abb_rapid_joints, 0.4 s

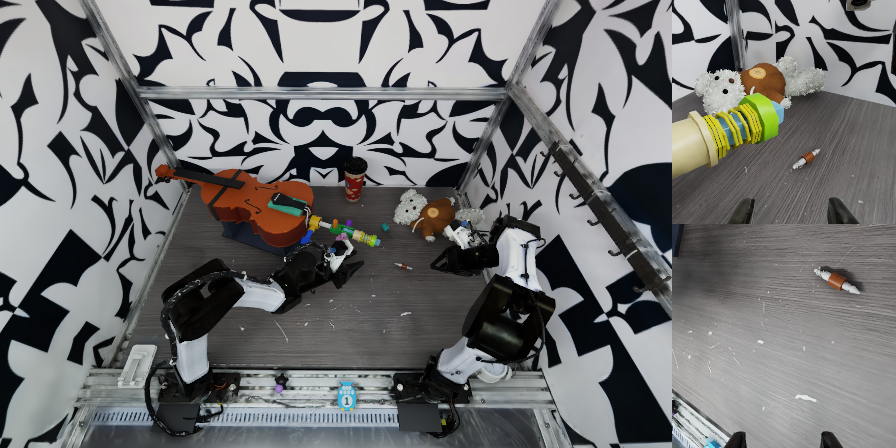R joints -29 92 77 -82 -38 -36, 276 -338 172, 21 58 -78, 14 -81 -57, 34. L joints -49 109 48 56 10 2, 310 -108 156, 50 -86 -12, -87 -50 -1, 35. Camera -137 -39 897, 61 -1 -79, 0 -100 1
T_ROB_R: MoveAbsJ [-28.9,92.2,76.7,-82.3,-37.8,-36.4], vmax, fine, tool0;
T_ROB_R: g_MoveTo 33.9;
T_ROB_L: MoveAbsJ [-49.2,109.5,48.4,55.7,10.4,2.0], vmax, fine, tool0;
T_ROB_L: g_MoveTo 34.6;

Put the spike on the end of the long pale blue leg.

T_ROB_R: MoveAbsJ [-29.7,99.6,74.7,-75.7,-45.5,-61.5], vmax, fine, tool0;
T_ROB_L: g_MoveTo 35.1;
